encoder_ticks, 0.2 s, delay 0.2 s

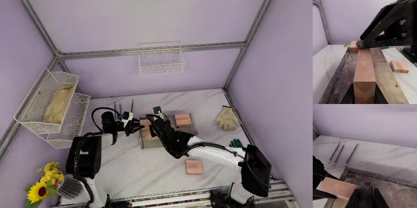R joints 52 99 74 -5 33 18, 368 40 230, 87 26 -42, 28 -96 -1, 22. L joints -4 113 54 50 86 9, 375 113 180, 1 -100 -2, -100 -1 -1, 21. Camera -50 55 882, 63 -4 -78, -8 -100 -2
2644,3169,2885,1997,2426,2253,22,2004,3336,2667,2617,3021,2151,21

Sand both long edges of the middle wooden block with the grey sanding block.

2659,3220,2935,1969,2446,2267,0,2005,3337,2668,2603,3022,2149,0
